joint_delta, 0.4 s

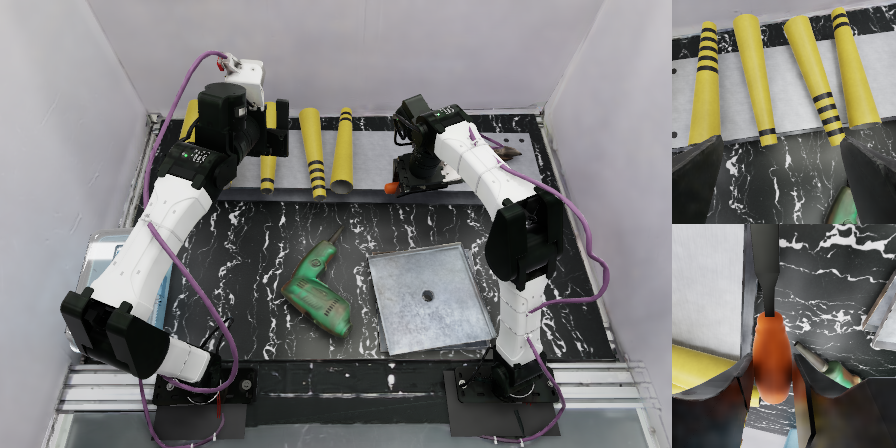R joints 23 118 110 -73 4 105, 401 -108 139, 19 -2 -98, -97 -15 -18, 26. L joints -21 83 88 -32 -10 -4, 404 182 323, 89 -15 -43, -16 -99 0, 88. Camera -174 33 940, 51 1 -86, 0 -100 -1

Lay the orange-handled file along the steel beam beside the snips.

R467624688468524541474 L500500500500500500501
